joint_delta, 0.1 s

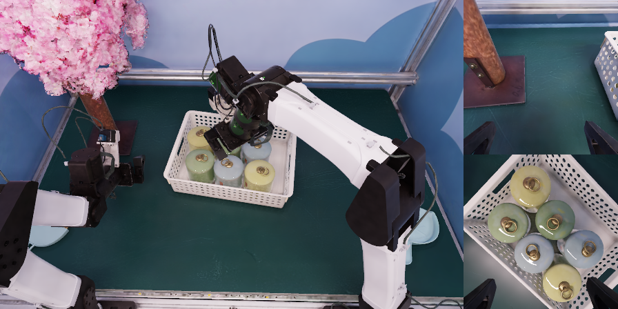R joints 42 113 113 -67 4 5, 353 -4 191, 31 20 -93, 58 -81 2, 94. L joints 0 89 22 41 4 0, 380 293 80, 89 -7 -44, -6 -100 3, 94. Camera -104 -6 751, 60 1 -80, 2 -100 0

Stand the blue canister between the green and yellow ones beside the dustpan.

R517571531464480498500
